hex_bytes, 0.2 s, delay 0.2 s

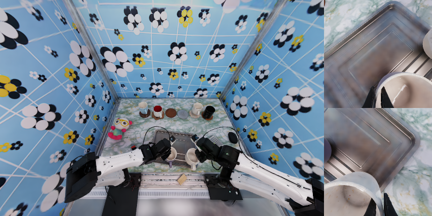R 232 695 195, -19 91 36, 86 -2 51, 10. L 36 708 222, 46 78 41, 65 2 -76, 11. Camera 798, 0 77 64, 100 1 0

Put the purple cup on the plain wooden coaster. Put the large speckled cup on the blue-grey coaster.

8048077FF7FB7EA7FCFFF80C7FC7ED8017ED805FFF
